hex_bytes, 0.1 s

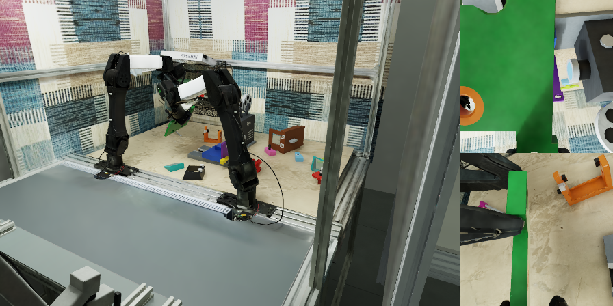R -211 396 1397, 9 54 84, 76 50 -41, 31. L -181 355 1454, 64 72 -27, 49 -11 86, 26. Camera 576, 0 37 93, 100 0 0

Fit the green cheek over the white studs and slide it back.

8017F58027FC809809FFF800800800800800800DE4
